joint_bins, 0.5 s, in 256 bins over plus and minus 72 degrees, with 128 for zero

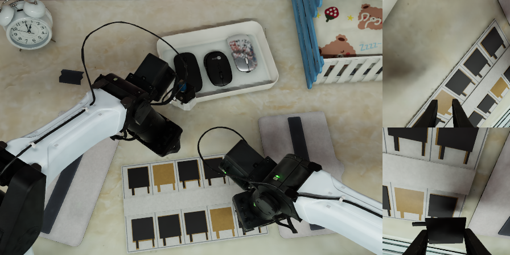R joints 47 85 51 -54 0 29, 167 -124 61, 2 2 -100, 30 -95 -1, 43. L joints -32 110 79 -48 19 5, 308 48 69, -3 -37 -93, -63 -72 30, 17. Camera 10 13 868, 39 -1 -92, 0 -100 1

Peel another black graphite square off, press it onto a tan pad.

135 136 136 127 128 78 106 151 112 107 123 114 73 113
